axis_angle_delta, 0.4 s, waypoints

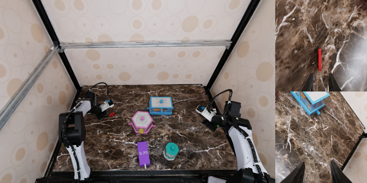R 328 -336 196, 60 23 -77, 69 -63 36, 46. L 446 279 43, 26 -45 -85, -86 -51 1, 24. Camera -109 38 907, 67 2 -74, 2 -100 -1

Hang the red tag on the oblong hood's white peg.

right gripper: 4.7
left position: 0.6 -0.5 -1.8; rotation: 0.04 -0.71 0.70 0.6; gripper: 2.3
